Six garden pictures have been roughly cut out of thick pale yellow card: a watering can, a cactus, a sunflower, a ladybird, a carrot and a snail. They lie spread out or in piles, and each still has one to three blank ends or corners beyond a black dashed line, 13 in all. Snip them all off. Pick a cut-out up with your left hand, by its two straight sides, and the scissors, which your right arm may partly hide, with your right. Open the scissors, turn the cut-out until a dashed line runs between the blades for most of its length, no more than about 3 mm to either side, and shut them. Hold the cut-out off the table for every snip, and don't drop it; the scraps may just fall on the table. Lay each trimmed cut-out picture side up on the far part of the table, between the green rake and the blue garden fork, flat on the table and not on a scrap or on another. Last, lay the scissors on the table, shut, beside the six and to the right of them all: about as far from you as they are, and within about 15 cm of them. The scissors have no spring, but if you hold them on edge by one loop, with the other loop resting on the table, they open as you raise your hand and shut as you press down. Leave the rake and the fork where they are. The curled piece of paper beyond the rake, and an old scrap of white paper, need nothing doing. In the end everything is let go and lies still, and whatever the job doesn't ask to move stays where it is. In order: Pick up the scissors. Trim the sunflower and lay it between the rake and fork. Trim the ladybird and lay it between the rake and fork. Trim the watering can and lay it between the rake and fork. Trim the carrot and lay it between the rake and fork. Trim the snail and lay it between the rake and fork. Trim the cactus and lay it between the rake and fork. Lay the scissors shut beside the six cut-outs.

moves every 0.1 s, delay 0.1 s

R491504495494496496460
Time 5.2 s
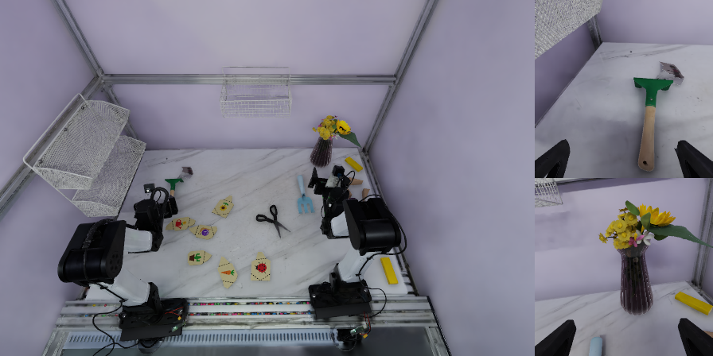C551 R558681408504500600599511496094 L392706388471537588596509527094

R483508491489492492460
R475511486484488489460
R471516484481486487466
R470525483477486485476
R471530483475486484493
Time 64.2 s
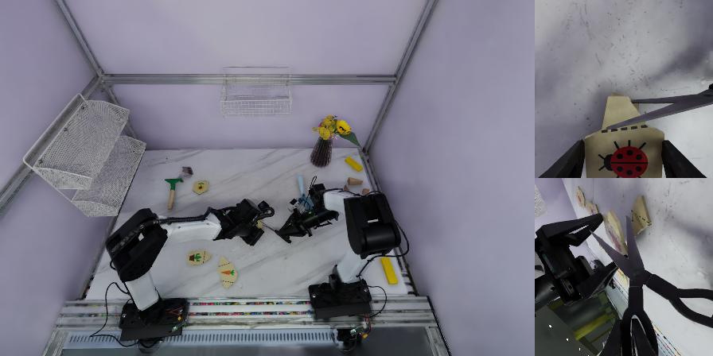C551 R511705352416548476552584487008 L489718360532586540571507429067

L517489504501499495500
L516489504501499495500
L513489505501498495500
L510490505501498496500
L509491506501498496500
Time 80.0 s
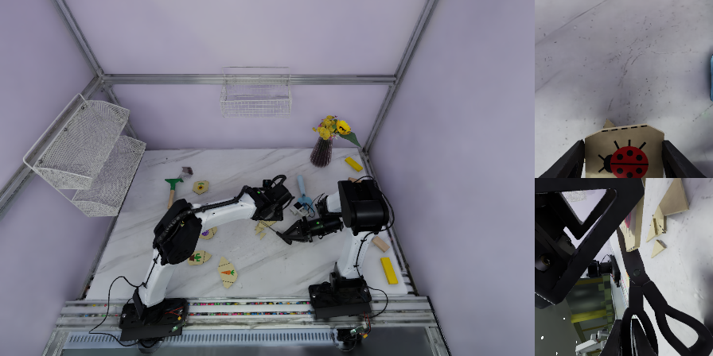C551 R514709351405523480523597506008 L502713375506589546600494497067

R499523495502496497493
R500517496501497497493
R499512497501497497493 L502501499
R499504497502497499493 L502501499
R500498498503498500493 L502501499
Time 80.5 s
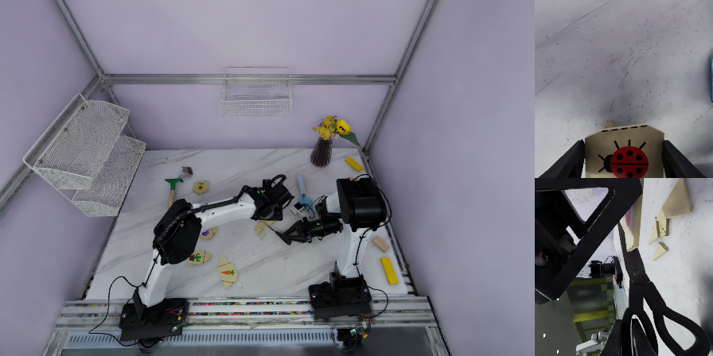C551 R514709352404520481519598506008 L502713376506588546600495497067

R500496498499499495493 L502501499
R500494497495500490493 L502501500
R499492497490501486493 L494499509504499500500
R498494496486502485493 L486498516508499501500
R498498496483502484493 L475497526508498502500
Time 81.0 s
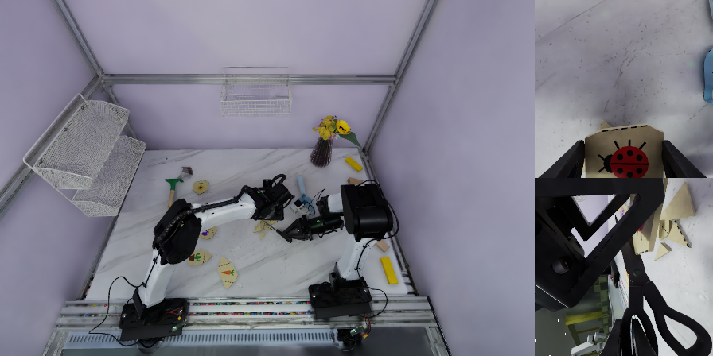C551 R514706352406528481527596508008 L503713376509588546600492496067

R499500496483503485493 L466494536509498502500
R500501497485503486493 L464490542509497502500
R500500498487502487493 L460490538507498502500
R499499499487502487493 L461490532505500502500
R499498498487502487493 L459492526503501503500
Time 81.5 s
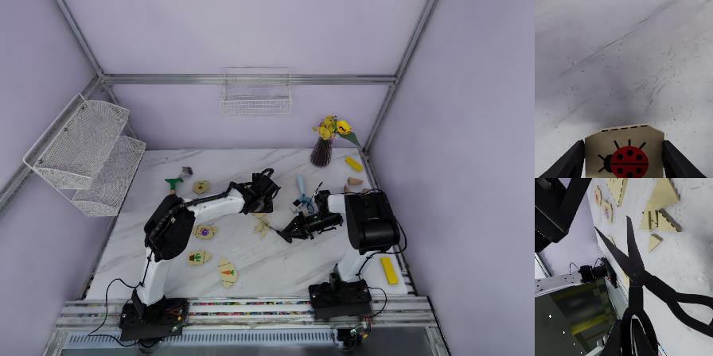C551 R514705352410540480541591494008 L492713386507586551600492498067

R499498497489501490493 L456494520502501503500
R500500496492501493493 L454496513501501503500
R501501496493501495493 L453497508500501503500
R500501496495500497493 L468496507
R500501495495500497493 L469496508500501502500
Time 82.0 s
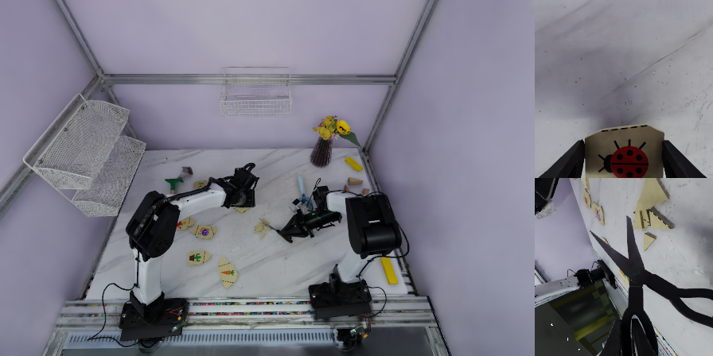C551 R513704352413545478548587488008 L474713391505587549600495500067

R500501496496500498493 L465497507500501502500
R500501497497500498493 L457499505499500503500
L464498506
L465497507500500502500
L463498506499501502500
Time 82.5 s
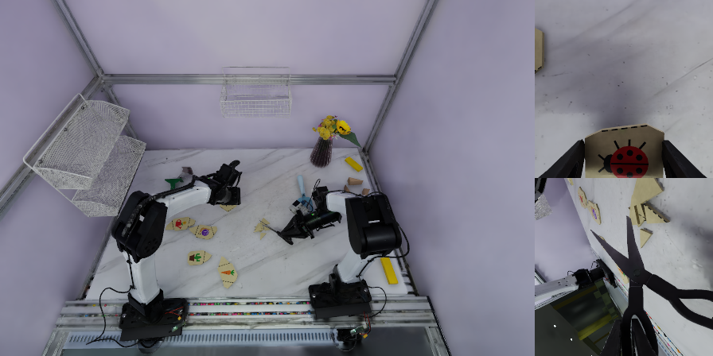C551 R513705351414546477550585484008 L460713392503588547600496502067

L456500504498501503500
L464499505499500503500
L465499504499501503500
L463500502498502503500
L456501501497501503500
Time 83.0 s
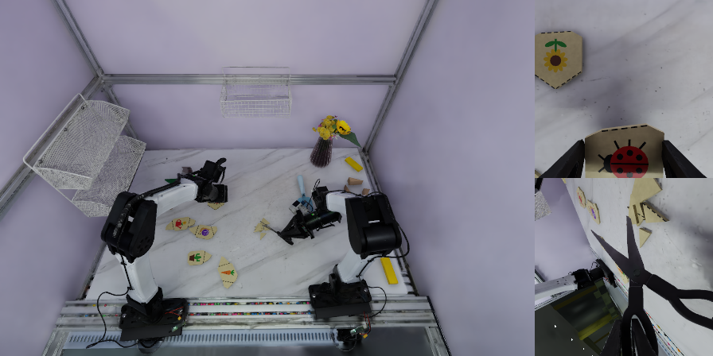C551 R513705351414546477550585484008 L448713394502589545600497502067

L448501503497500504500
L449502502497500504500
L463502499497502504500
L470510497496503502500
L476516496496504501500
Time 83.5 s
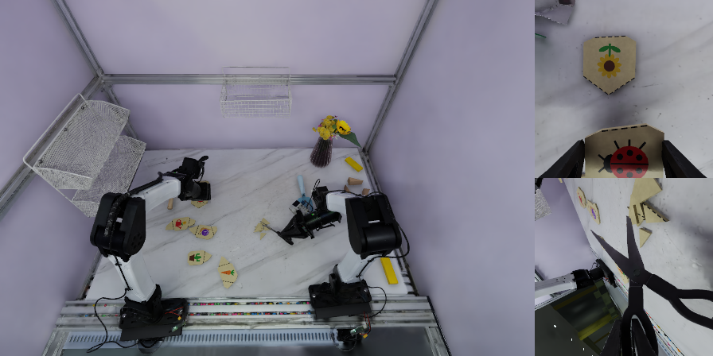C551 R513705351414546477550585484008 L430714396499591542600499505067

L482516496497504500500
L487519498498503500500
L493519501
L495521501
L495522501
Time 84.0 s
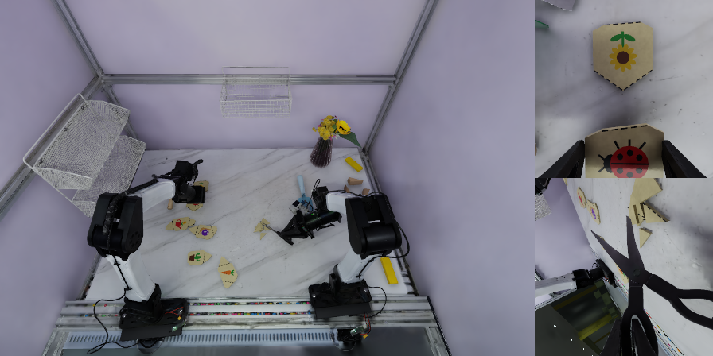C551 R513705351414546477550585484008 L426718394502592540600498501067

L494523501
L494522501
L493518501
L493517501
L493517501
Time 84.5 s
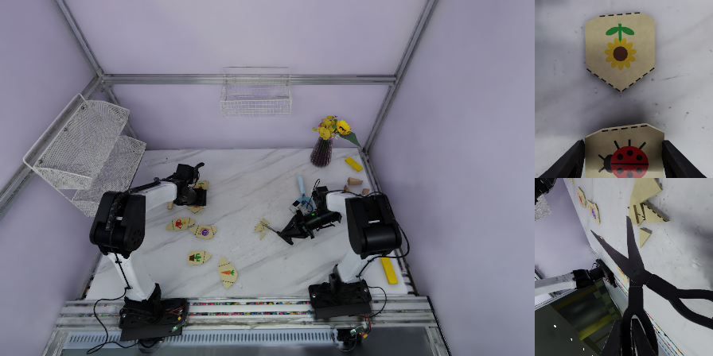C551 R513705351414546477550585484008 L426722394502591541600497500067

L493518501499498503500
L493517500498498504500
L493515500498497504500
L493512500499497504500
L492510501499497504518
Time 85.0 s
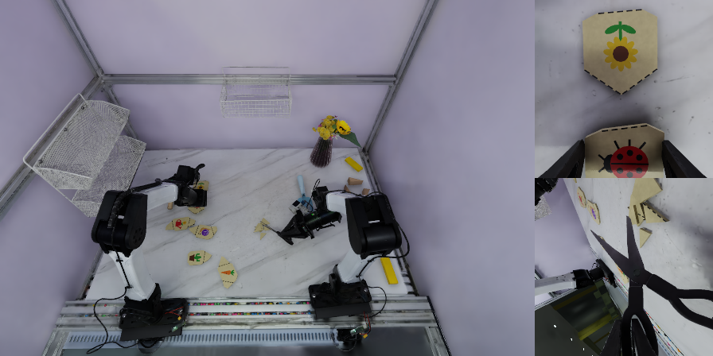C551 R513705351414546477550585484008 L426724395502591541600498501067

L493510500499498504518
L494511499498498503512
L495510499498498503500
L496507499
L498502499
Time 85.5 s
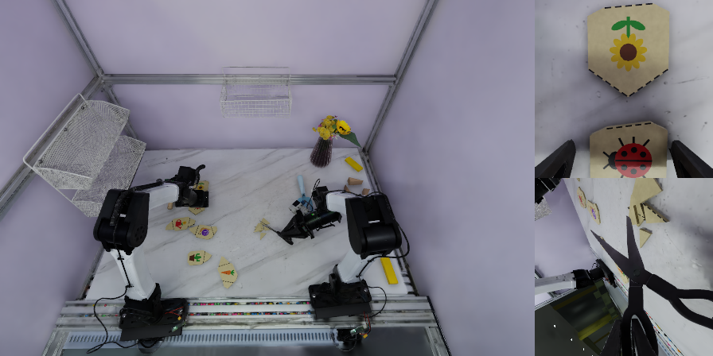C551 R513705351414546477550585484008 L425726395499592540600500502084

L499500500
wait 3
L500494500
L500488500
L500479500
L500470500
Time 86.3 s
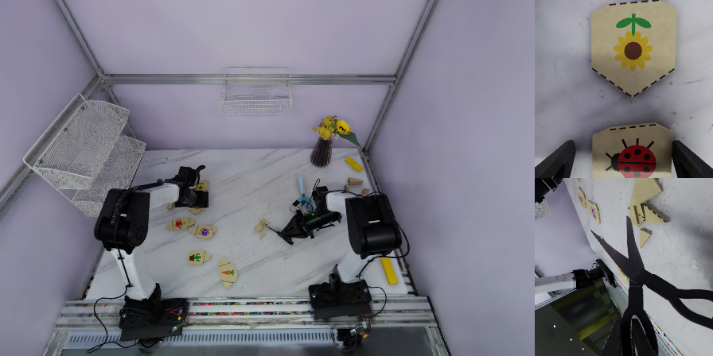C551 R513705351414546477550585485008 L424726395497592539600502503084

L501460501
L501453502
L499458496502509499495
L498468490501517499495
L497481483500524499493
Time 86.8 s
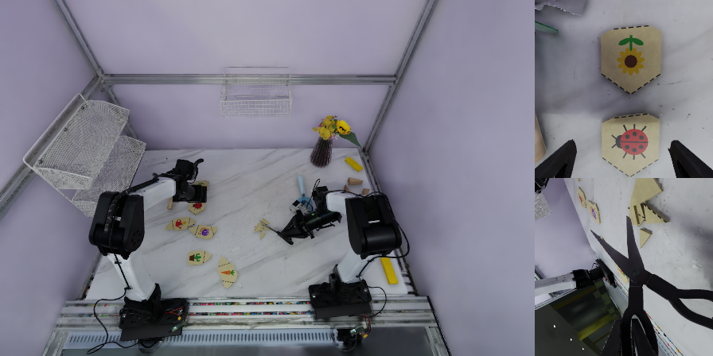C551 R513705351414546477550585485008 L424716395498592540600502500081

L496491481499527499500
L497497478498530499500
L500498480499532498500
L501495481500532498500
L502494482501533498500
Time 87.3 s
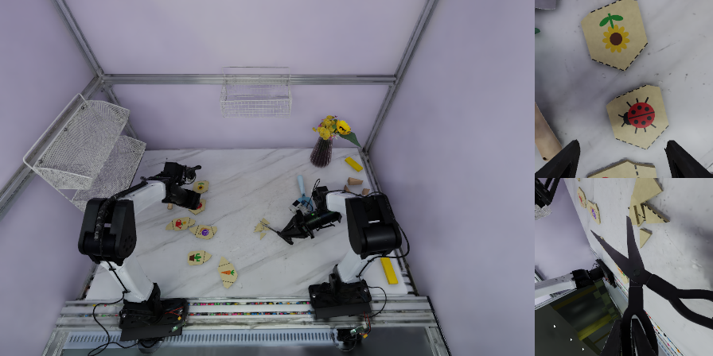C551 R513705351414546477550585485008 L421716388509593536596501472076

L502494482501533498500
L502495481501533497500
L502495479500533497500
L502495479500533497500
L503495478500533497500
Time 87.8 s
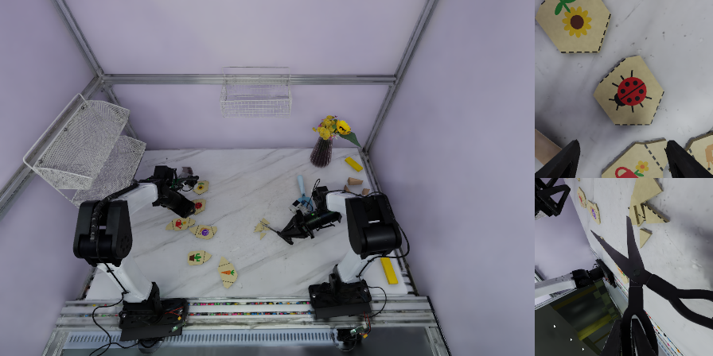C551 R513705351414546477550585485008 L419718382521593529580500441076

L503496478500533497500
L503497477500533496500
L503497477500532496500
L504497482499524496500
L504497483499523496500
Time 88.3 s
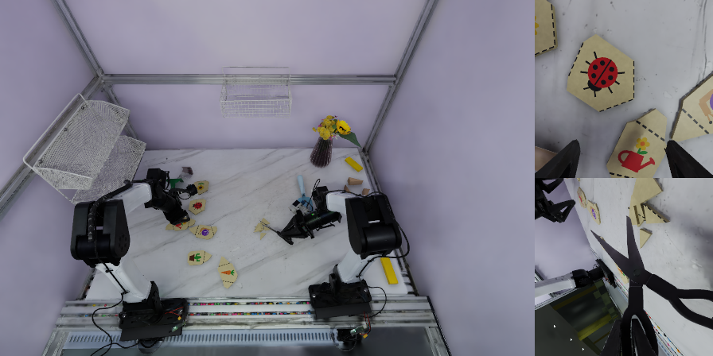C551 R513705351414546477550585485008 L417719376529594520555501417076

L504498485499521495500
L503498485498520495500
L504497489499515495500
L505495490499515495500
L504495490499515495500
